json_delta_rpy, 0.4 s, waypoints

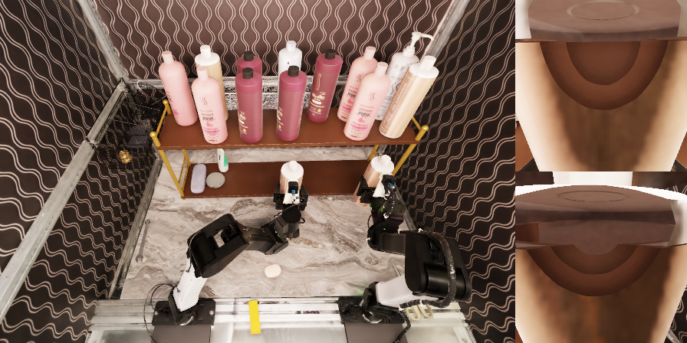R 399 -372 201, 99 -12 4, -12 -99 1, 73. L 377 -61 204, 100 -8 5, -8 -100 1, 73. Camera -122 51 907, 63 1 -78, -1 -100 -2

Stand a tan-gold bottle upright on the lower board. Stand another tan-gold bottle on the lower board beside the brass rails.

{"right": {"position": {"x": -4.2, "y": -7.4, "z": -12.3}, "rotation": {"roll": 1.1, "pitch": -1.0, "yaw": -0.1}, "grip": 0.35}, "left": {"position": {"x": 1.3, "y": -16.2, "z": -16.6}, "rotation": {"roll": 2.0, "pitch": 1.2, "yaw": -0.8}, "grip": 0.35}}
